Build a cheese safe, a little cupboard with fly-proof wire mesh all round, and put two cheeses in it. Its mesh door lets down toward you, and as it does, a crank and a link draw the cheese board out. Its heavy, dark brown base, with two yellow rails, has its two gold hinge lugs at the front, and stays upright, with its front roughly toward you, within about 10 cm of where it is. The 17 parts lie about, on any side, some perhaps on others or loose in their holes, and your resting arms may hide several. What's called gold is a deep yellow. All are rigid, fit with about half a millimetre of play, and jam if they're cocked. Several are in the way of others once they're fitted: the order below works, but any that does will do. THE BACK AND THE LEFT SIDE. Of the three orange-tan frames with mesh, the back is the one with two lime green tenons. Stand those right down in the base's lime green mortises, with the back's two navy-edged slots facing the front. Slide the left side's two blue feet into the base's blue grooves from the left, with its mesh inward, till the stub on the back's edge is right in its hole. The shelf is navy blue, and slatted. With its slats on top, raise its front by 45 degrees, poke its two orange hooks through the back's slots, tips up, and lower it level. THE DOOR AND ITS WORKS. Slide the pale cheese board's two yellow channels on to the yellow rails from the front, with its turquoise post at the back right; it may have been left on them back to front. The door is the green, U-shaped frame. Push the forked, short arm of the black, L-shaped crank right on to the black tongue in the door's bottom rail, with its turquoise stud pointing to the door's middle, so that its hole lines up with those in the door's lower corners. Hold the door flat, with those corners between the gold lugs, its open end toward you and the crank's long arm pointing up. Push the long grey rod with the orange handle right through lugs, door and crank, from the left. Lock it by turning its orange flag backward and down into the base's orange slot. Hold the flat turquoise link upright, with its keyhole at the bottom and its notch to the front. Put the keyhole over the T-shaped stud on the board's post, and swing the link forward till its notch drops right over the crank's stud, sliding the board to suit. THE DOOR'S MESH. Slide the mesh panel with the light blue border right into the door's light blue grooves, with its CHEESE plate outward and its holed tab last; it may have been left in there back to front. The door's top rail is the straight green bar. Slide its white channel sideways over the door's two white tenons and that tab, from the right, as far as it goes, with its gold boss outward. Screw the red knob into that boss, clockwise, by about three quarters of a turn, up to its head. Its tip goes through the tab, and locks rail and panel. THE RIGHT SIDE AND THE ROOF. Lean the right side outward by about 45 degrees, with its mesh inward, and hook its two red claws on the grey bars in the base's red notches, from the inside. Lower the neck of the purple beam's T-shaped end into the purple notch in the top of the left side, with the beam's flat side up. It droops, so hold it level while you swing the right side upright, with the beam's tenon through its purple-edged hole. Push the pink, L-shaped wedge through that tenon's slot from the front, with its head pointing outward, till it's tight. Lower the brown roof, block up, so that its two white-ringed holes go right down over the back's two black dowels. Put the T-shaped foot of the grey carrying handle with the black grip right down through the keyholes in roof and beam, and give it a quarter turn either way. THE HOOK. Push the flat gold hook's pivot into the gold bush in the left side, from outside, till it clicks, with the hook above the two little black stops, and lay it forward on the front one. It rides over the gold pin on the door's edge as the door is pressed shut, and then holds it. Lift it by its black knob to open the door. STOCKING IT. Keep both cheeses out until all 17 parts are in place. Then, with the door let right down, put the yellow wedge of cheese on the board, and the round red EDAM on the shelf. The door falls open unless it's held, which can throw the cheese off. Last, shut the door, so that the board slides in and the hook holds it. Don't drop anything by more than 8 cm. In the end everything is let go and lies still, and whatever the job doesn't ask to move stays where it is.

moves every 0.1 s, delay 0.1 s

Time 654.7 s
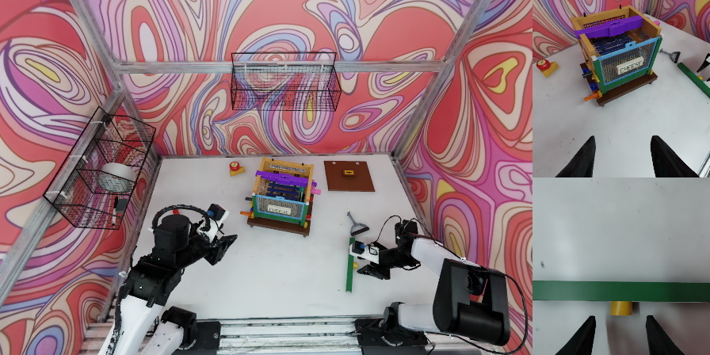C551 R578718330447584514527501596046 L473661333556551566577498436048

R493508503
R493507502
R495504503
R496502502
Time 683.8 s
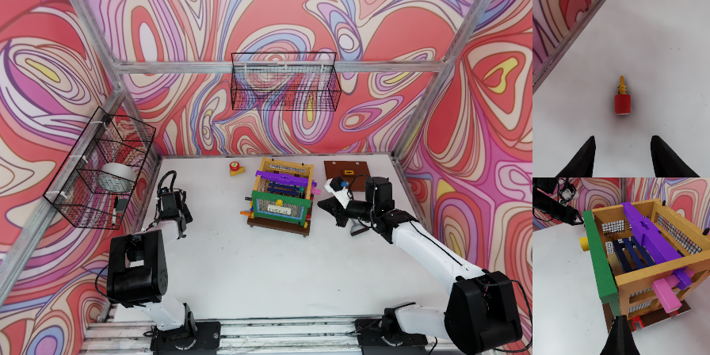C551 R540672363421542544550504587000 L412710376466573559587500549048

R498500496505495503500
R498498494503495502500
R499496494502496502500
R500497493501496502500
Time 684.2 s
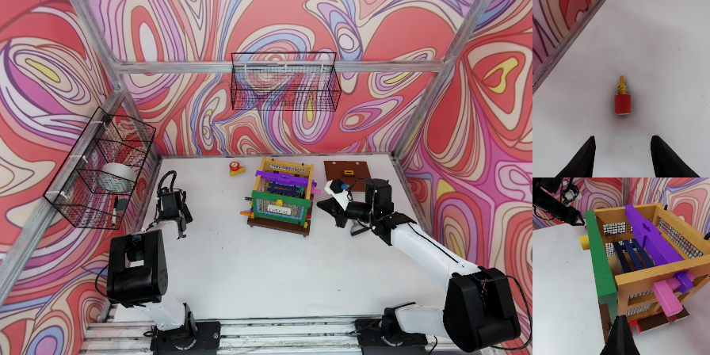C551 R540673363419539544548500588000 L412710376466573559587500549048

R500497494500497502500
R500498493500497501500
R499499494
R500499494
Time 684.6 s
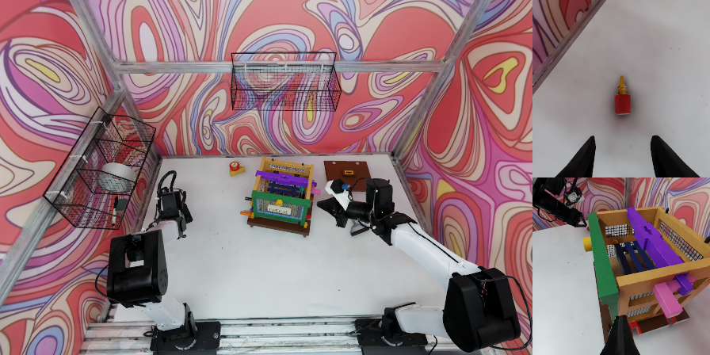C551 R540672363418538542546500589000 L412710376466573559587500549048

R500500495
R501500497
R501499498
hold
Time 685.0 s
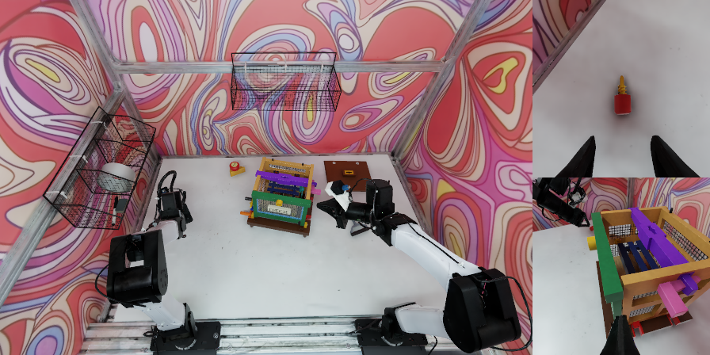C551 R540672362417538541545500589000 L412710376466573559587500549048

hold
hold
hold
hold
